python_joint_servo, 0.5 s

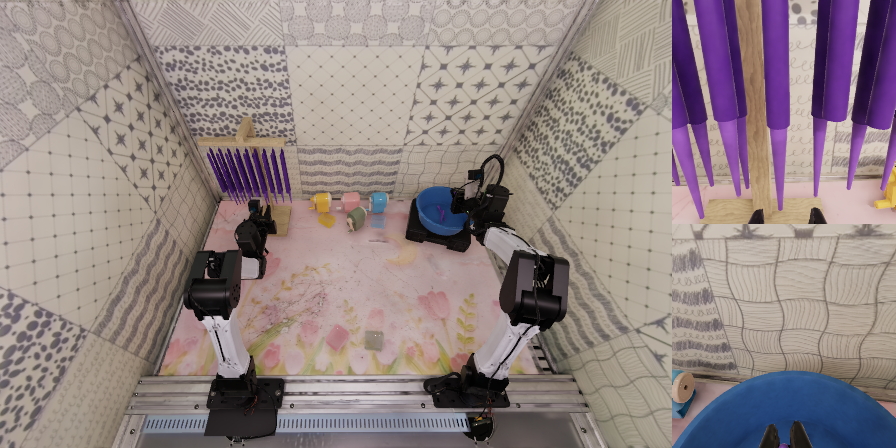R joints -11 108 76 16 -22 -5, 565 -354 224, 95 18 -26, 18 -98 -3, 8. L joints 1 114 51 63 3 2, 533 307 173, 100 -3 2, -3 -100 -1, 22. Camera -119 61 881, 63 0 -77, 0 -100 0
right.servo_j([-0.200, 1.883, 1.325, 0.288, -0.381, -0.079])
right.gripper.move(0.008)
left.servo_j([0.009, 1.983, 0.894, 1.105, 0.052, 0.028])
left.gripper.move(0.022)

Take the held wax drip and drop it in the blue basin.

right.servo_j([-0.204, 1.875, 1.332, 0.265, -0.364, -0.099])
right.gripper.move(0.000)
left.servo_j([0.015, 2.015, 0.901, 1.096, 0.049, 0.015])
left.gripper.move(0.023)
